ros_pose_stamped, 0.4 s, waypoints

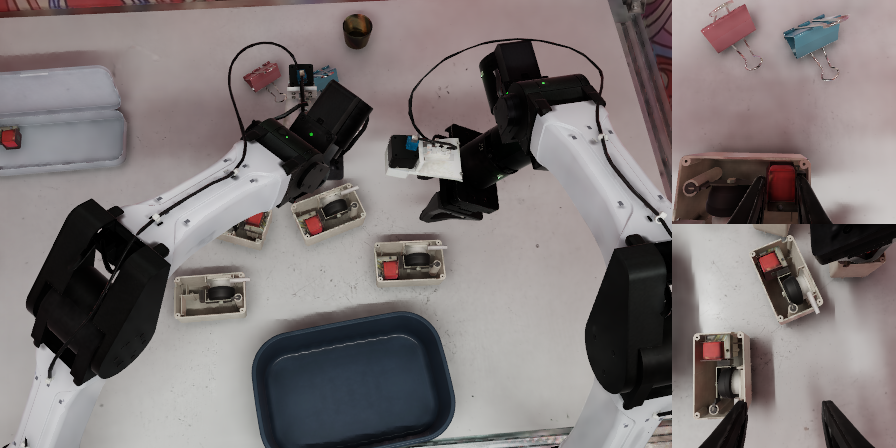R 369 -151 101, -1 50 -87, 100 1 -1, 53. L 459 15 49, 56 4 -83, 6 -100 -1, 20. Camera 10 -15 878, 38 -2 -93, 1 -100 2
right_pose: {position: {x: 0.3691, y: -0.1514, z: 0.1011}, orientation: {x: -0.679, y: -0.687, z: -0.179, w: 0.185}}
right_gripper: {position: 0.0527}
left_pose: {position: {x: 0.4591, y: 0.0152, z: 0.0492}, orientation: {x: -0.955, y: -0.026, z: -0.295, w: 0.014}}
left_gripper: {position: 0.0204}

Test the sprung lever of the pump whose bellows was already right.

right_pose: {position: {x: 0.3691, y: -0.1514, z: 0.1012}, orientation: {x: -0.679, y: -0.687, z: -0.180, w: 0.186}}
right_gripper: {position: 0.0539}
left_pose: {position: {x: 0.4578, y: 0.0128, z: 0.0499}, orientation: {x: -0.958, y: -0.025, z: -0.285, w: 0.002}}
left_gripper: {position: 0.0354}
